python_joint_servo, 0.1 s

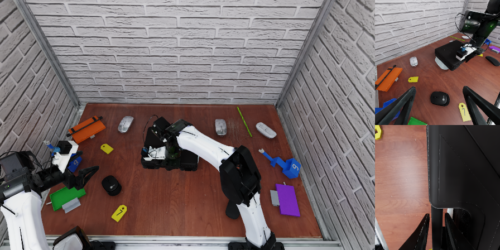R joints 45 121 106 -66 -6 -42, 302 21 103, 1 18 -98, 100 -6 0, 29. L joints 36 51 48 -55 62 55, 238 291 244, 71 -57 -41, -62 -78 -1, 91. Camera -119 -43 881, 63 -1 -77, 0 -100 2
right.servo_j([0.784, 2.104, 1.845, -1.160, -0.109, -0.737])
right.gripper.move(0.029)
left.servo_j([0.630, 0.886, 0.845, -0.967, 1.082, 0.967])
left.gripper.move(0.091)

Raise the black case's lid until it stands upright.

right.servo_j([0.784, 2.108, 1.843, -1.160, -0.105, -0.728])
right.gripper.move(0.030)
left.gripper.move(0.092)
